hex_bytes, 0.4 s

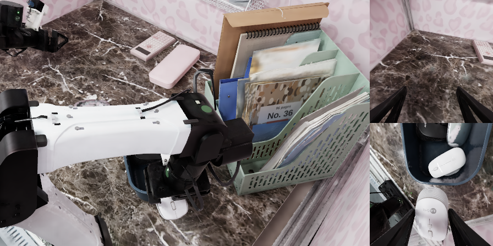R -23 570 309, -22 97 13, 94 18 28, 59. L -434 616 919, 42 48 77, 89 -7 -44, 89. Camera 691, 1 75 66, 100 -1 0

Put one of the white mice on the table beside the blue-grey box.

7058617F36CC93BB527A7800800800800800800000
